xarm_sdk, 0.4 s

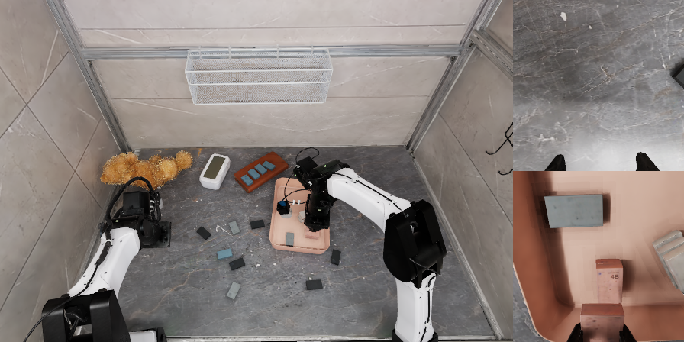R 343 -119 84, 1 -1 -100, 98 -18 1, 23. L 304 341 95, 41 1 -91, 3 -100 1, 44. Camera -122 55 885, 65 0 -76, -1 -100 -1
right.set_servo_cartesian([343.5, -118.9, 83.6, 179.5, 0.3, 79.4])
right.set_gripper_position(216)
left.set_servo_cartesian([303.5, 340.6, 94.6, 179.5, -24.4, 2.0])
left.set_gripper_position(412)

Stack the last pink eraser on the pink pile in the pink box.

right.set_servo_cartesian([351.8, -124.1, 58.7, 180.2, 0.3, 81.9])
right.set_gripper_position(95)
left.set_servo_cartesian([300.1, 354.0, 87.4, 179.6, -25.0, 5.3])
left.set_gripper_position(407)
